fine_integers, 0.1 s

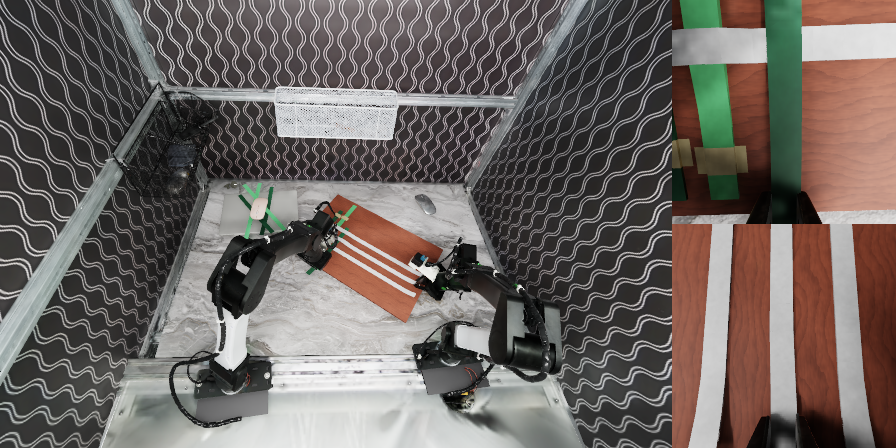R 219 -279 26, 37 44 -82, 75 -66 -2, 14. L 331 52 24, 17 -16 -97, -68 -74 0, 15. Camera -142 83 885, 59 -11 -80, -12 -99 4
21862,-27906,2620,-25297,-11327,-7811,1422,33106,5162,2353,28292,-11053,3324,1465

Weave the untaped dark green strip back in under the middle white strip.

21862,-27906,2620,-25299,-11332,-7821,942,29867,8599,3943,28306,-10955,3427,530
